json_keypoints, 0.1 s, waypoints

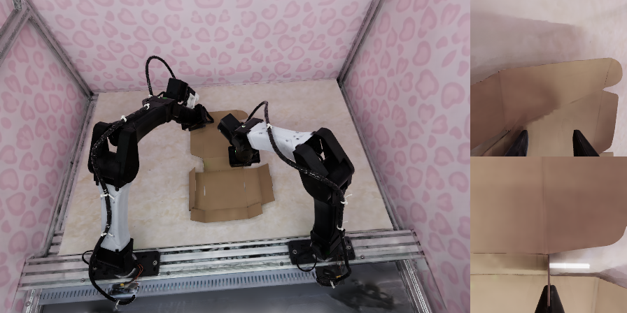R 316 -84 45, 17 0 -99, 1 -100 0, 1. L 484 41 77, 26 -60 -76, -6 -79 61, 40. Camera -128 -24 857, 50 -3 -86, -7 -100 0
{"right": {"points": [295.1, -83.8, 163.0, 315.6, -73.3, 44.8, 315.8, -94.0, 44.8]}, "left": {"points": [453.4, 112.9, 167.9, 482.7, 16.9, 95.5, 486.3, 64.7, 58.7]}}

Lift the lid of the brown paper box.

{"right": {"points": [253.2, -78.1, 141.5, 323.4, -66.6, 44.3, 323.5, -86.6, 44.1]}, "left": {"points": [436.6, 117.2, 178.8, 464.1, 20.1, 107.3, 467.9, 66.8, 70.3]}}
